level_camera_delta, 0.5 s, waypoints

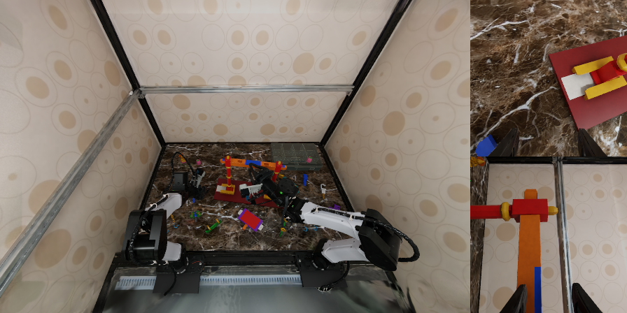R 73 602 439, -61 -6 79, 4 -100 -4, 40. L -170 814 463, 41 71 57, 87 -13 -47, 52. Camera 897, 0 76 65, 100 0 0

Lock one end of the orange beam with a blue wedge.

R503521498496501496501 L429513496445434524514
